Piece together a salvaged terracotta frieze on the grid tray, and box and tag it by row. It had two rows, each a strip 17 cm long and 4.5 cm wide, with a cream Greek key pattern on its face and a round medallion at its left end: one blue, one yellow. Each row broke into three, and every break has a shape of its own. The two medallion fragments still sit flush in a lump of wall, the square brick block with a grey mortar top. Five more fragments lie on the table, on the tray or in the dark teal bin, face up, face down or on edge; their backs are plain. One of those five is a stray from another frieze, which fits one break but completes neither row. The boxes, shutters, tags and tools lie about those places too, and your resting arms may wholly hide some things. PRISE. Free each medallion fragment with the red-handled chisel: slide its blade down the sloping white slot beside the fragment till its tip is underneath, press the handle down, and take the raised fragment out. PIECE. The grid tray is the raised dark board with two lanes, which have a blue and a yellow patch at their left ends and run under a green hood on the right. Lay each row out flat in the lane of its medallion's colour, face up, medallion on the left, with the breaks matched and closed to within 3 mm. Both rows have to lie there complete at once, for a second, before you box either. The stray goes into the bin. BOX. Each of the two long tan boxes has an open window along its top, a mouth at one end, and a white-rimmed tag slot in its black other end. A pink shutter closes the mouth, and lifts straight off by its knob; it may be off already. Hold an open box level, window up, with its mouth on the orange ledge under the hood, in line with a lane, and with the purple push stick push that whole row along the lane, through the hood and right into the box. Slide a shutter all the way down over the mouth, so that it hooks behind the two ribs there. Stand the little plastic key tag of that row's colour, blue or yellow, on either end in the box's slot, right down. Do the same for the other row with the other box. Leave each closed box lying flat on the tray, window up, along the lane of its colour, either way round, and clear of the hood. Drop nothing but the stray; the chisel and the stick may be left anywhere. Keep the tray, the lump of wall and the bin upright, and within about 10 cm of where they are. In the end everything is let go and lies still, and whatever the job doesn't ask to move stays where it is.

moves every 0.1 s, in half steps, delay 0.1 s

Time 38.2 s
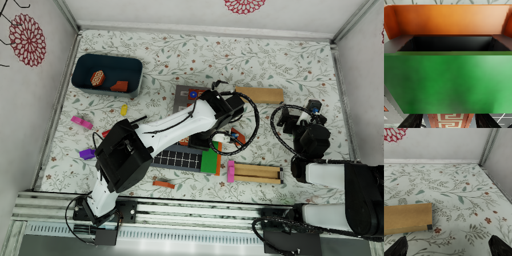C570 R600683332520530593598493481093 L508689305481598502487499401059

L500496498
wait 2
R500478500 L498486498
R500458500 L498474498
R500438500 L500464500
R500430504 L500458500
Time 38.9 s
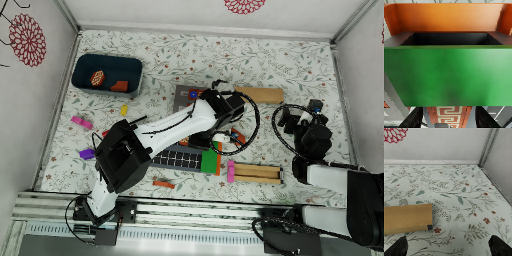C570 R600677332520528594598493481093 L508687305481598502487499401059

R480452503492488499500 L488456501502486498500
R460474503484478497500 L474458502502474500500
R438502502480464495495 L464466504502460498500
R420516503478454493495 L460476507502450498500
R412524502479448491493 L456486509502444496500
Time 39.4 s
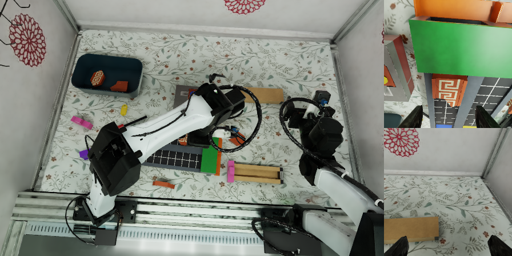C570 R596669332513529595599491489090 L506679305482598503497502400059

R408520502481446491500 L454496505502442498500
R406512504485446491494 L456502501500442498500
R404508506488444493500 L462504502502442496500
R404512504488444493495 L464504502502440494500
R406518502486444493500 L464504504502440494500
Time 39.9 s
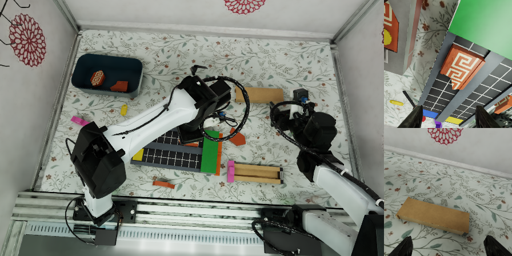C570 R579673333483540590596488524080 L497676306483598500534506406059

R406518500485444491494 L466506506502440494500
R406518498485444491500 L468508508504442494500
R406516496486442493494 L468512508504442494496
R407518494486442493500 L468514508504442494500
R407520492484442493495 L471516510503440492500
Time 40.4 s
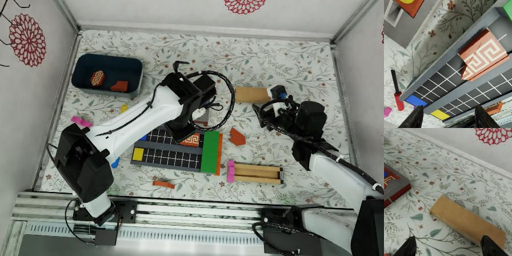C570 R563675334458548577583486554072 L490676306485599498564508423055

R407520490484442493500 L471516510503440492500
R409520486484444493495 L471518510503440492500
R413520484484444493500 L471518510504440494500
R417522481484446495495 L471518510502442494500
R421522481484448495500 L471518510502442494500
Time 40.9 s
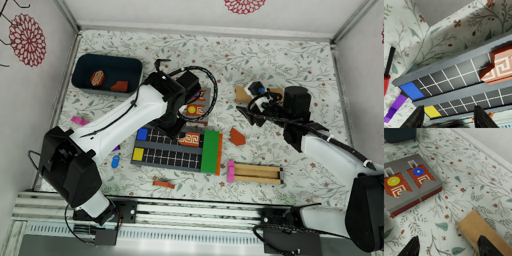C570 R547678336439555557562487578065 L482677308489599497586508450055

R426522479484452495500 L471518510502442494500
R428522477484452495500 L468518508502442494500
R434520476484456497500 L468518508504442494500
R438520474482456497500 L468518508502440494500
R442520472482460497500 L470518508502440494500
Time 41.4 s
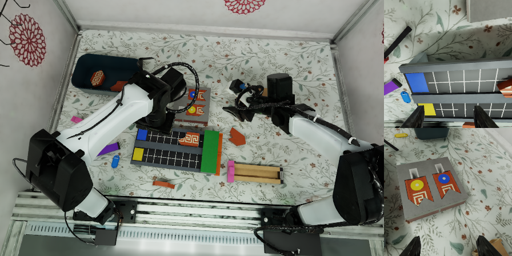C570 R535680337430560538540489591063 L475678309492600496598508483055

R446518471482462497500 L471518510502440494500
R450518469482464497500 L468520508502442494495
R454518471482466499500 L468520508502442494495
R460520471482470499500 L468520508502442494500
R466522468482472499500 L471518510502442494500
